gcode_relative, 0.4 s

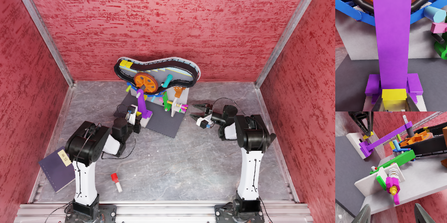R 465 -140 108, 38 92 -1, 42 -16 89, 55. L 460 145 67, 89 -37 -26, -38 -92 0, 25. Camera -132 21 962, 57 -3 -82, -1 -100 3

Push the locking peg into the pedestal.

T1 G91 G1 X0.0 Y0.0 Z0.0 A0.0 B0.0 C0.0 S53.8
T2 G91 G1 X0.8 Y0.0 Z-6.7 A0.0 B0.0 C0.0 S0.0
